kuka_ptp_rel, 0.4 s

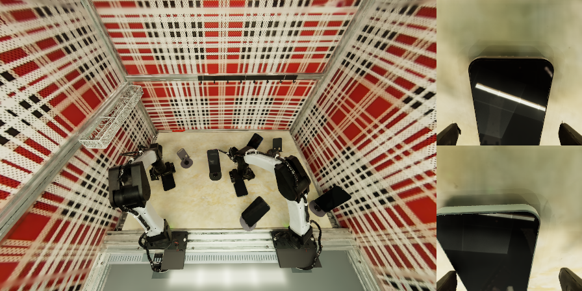R joints 35 122 90 -65 -2 24, 298 -86 30, -12 -4 -99, 20 -98 2, 93. L joints 13 106 69 -49 -1 -12, 332 386 38, 4 3 -100, 41 -91 -1, 93. Camera -53 54 799, 63 0 -77, 0 -100 0

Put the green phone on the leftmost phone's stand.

R: PTP_REL {A1 -15.34, A2 -4.83, A3 -2.24, A4 -2.52, A5 0.07, A6 0.06}
R: GRIP(93.6)
L: PTP_REL {A1 -17.04, A2 -11.30, A3 -10.75, A4 -0.78, A5 -2.07, A6 -16.46}
L: GRIP(93.8)
